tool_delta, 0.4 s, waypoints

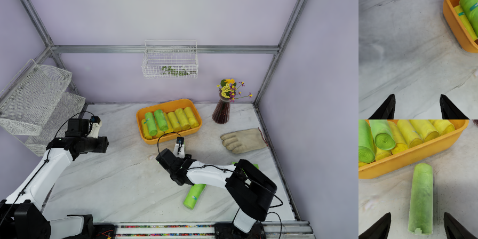R -9 796 425, -2 66 75, 99 10 -6, 71. L -356 715 446, 4 83 56, 100 0 -8, 58. Camera 883, 0 77 63, 100 0 0

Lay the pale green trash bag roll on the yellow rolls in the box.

R476506559485491497501 L500500500500500500501
